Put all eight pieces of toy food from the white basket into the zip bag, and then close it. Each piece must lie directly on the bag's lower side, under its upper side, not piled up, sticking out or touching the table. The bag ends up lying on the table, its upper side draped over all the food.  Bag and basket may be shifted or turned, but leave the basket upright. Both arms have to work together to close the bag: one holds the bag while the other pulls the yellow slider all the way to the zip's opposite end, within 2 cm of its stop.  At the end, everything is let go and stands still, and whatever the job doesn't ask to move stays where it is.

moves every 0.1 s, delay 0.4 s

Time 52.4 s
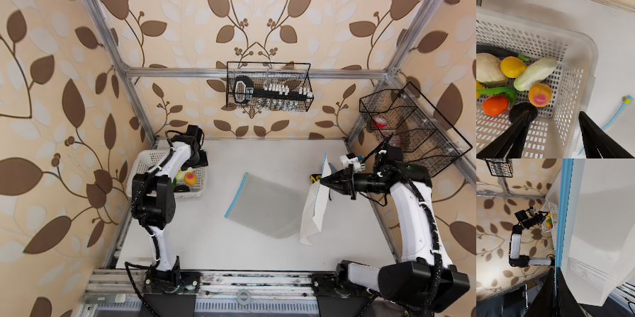C552 R566649341419546535543589483003 L448695393491596527597502526070

R495493494499498506498 L484504502491503506500
R496494495499499505498 L484505505492503506500
R497495497499499504498 L483506505492503506500
R499497498 L484504504495503506500
L485501503498504506500
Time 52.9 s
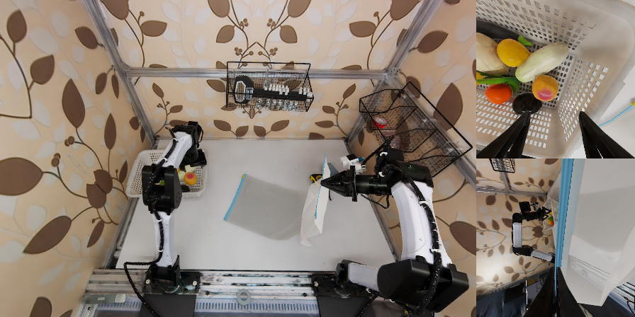C552 R564648339417544533541590485003 L446699391491599506595507530070

L486498504500505506500
L486497507502506506500
L486497509502506506500
L486497510503506506500
L487498509503506505500
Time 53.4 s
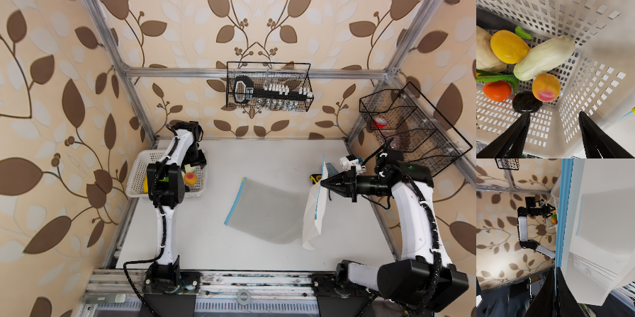C552 R564647338415541532538591485003 L446701391491600498594510532070

L489500506502505505500
L493501505501504504500
L496501504501503503500
L499501503
L500500502
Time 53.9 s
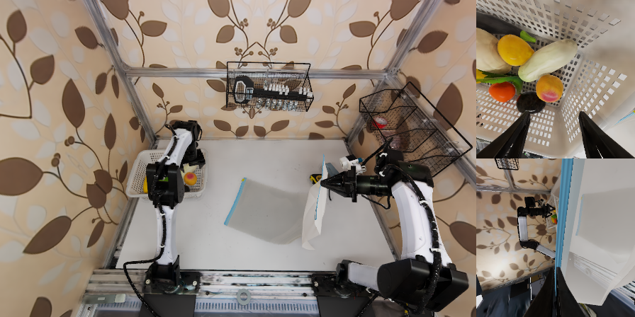C552 R564647338415541532538591484003 L443700392488599499595512530070

hold
hold
hold
hold
hold
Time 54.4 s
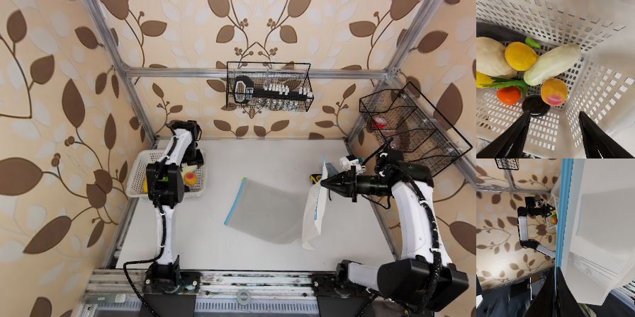C552 R564647338415541532538591484003 L442701393485599500595514527070

L498504494505499497508
L495509489511499494508
L495513492511499495500
L497506508514499495500
L500508522515500496500
L502519516510501496500
L501521509506501497500
